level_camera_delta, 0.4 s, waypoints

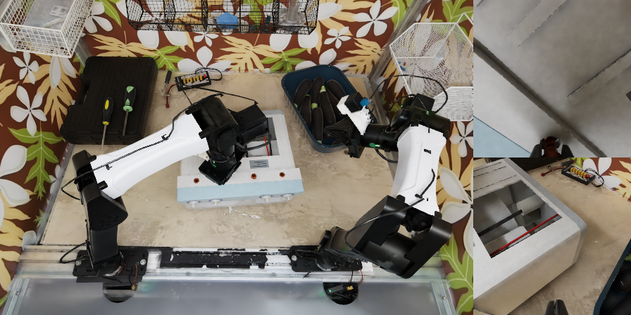R 250 585 398, -72 50 47, 55 1 83, 0. L -22 639 295, 3 100 2, 59 -3 81, 13. Camera 834, 1 88 48, 100 -1 0

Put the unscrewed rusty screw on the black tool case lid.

R500500500500500500500 L489452505513513483487
